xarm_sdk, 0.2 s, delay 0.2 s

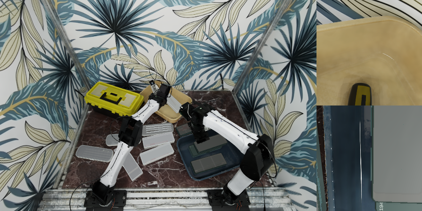R 274 -173 147, 14 -25 -96, -95 -30 -6, 78. L 629 49 100, 84 16 -52, 36 -88 31, 43. Camera -112 54 883, 63 -1 -78, -1 -100 1
right.set_servo_cartesian([273.9, -172.8, 147.2, -176.2, -16.0, -73.8])
right.set_gripper_position(697)
left.set_servo_cartesian([629.3, 49.1, 100.2, 149.0, -52.5, 48.0])
left.set_gripper_position(380)

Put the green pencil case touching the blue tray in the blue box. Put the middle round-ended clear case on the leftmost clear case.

right.set_servo_cartesian([321.5, -140.8, 151.1, -182.9, -3.6, -70.3])
right.set_gripper_position(729)
left.set_servo_cartesian([573.1, 63.4, 160.5, 146.8, -44.2, 61.6])
left.set_gripper_position(434)
